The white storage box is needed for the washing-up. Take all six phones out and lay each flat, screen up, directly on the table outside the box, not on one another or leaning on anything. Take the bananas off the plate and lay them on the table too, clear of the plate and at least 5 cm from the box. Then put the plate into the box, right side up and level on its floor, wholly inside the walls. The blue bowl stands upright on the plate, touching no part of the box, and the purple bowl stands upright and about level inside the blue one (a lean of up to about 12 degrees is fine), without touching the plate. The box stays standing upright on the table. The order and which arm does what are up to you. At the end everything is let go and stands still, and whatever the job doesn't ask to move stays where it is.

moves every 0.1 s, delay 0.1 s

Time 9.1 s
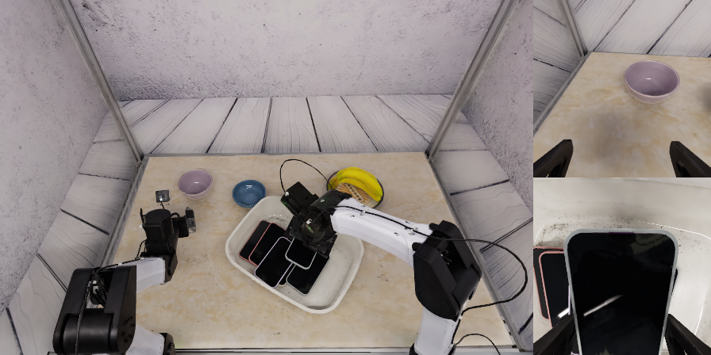C548 R529695363495596526587517453074 L424692387482539590598505518088

R538470510501503502490
R539474509501503501490
R540477509501503501490
R539479509502502501490
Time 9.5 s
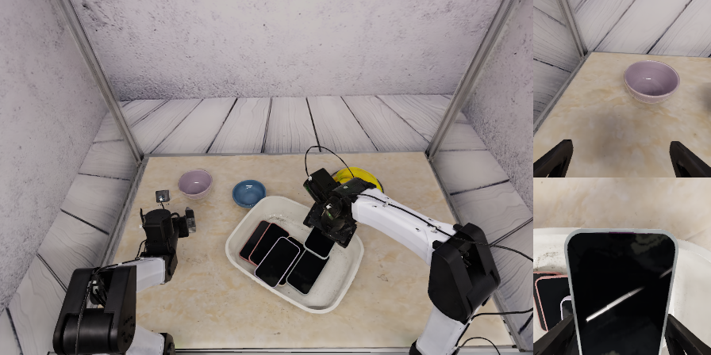C548 R542691367498597525584515447074 L424692387482539590598505518088

R540480509502502501490
R539481510502502501490
R539482510502502501490
R538484510502502501490
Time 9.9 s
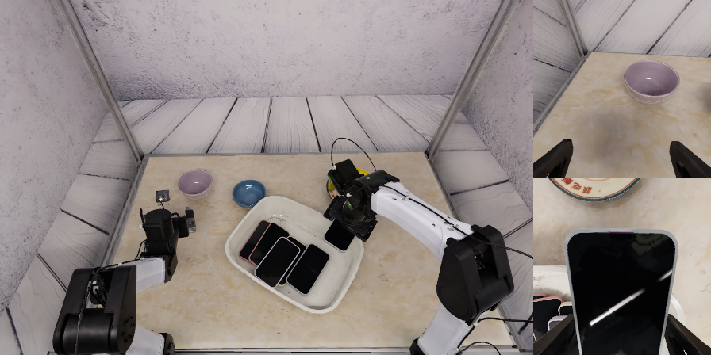C548 R556690371502597524581513442074 L424692387482539590598505518088

R538485511502502501490
R538487511502502501490
R537489511502502500490
R536492512502502500490
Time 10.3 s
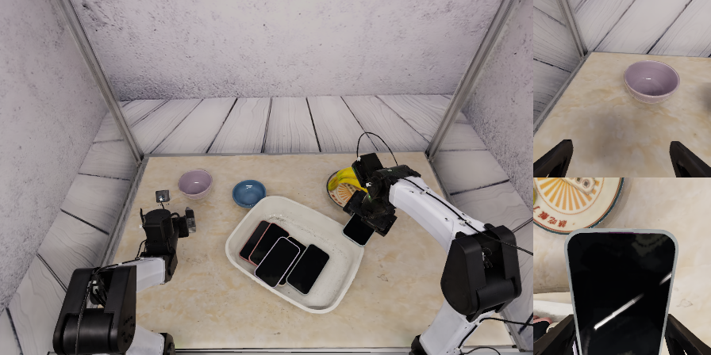C548 R572690375505597522576510436074 L424692387482539590598505518088

R536495513502502500490
R535502513501502500490
R533510513500502500490
R524521513500502500490
